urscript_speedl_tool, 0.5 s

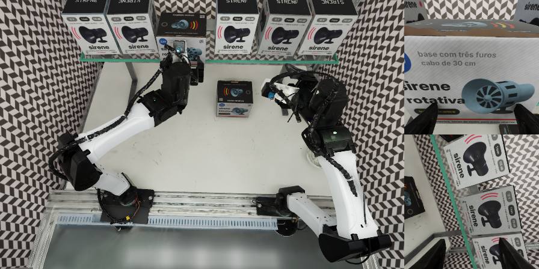R 246 522 466, -28 18 94, 27 -93 25, 58. L -57 554 565, 6 14 99, 100 -2 -6, 88. Camera 919, 0 89 46, 100 0 0

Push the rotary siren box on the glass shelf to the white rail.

speedl(in_tool([0.000, 0.001, -0.001, 0.00, 0.00, 0.00]), a=5) # right
rq_move(96) # right
speedl(in_tool([0.015, -0.001, 0.107, 0.03, -0.01, 0.01]), a=5) # left
rq_move(15) # left
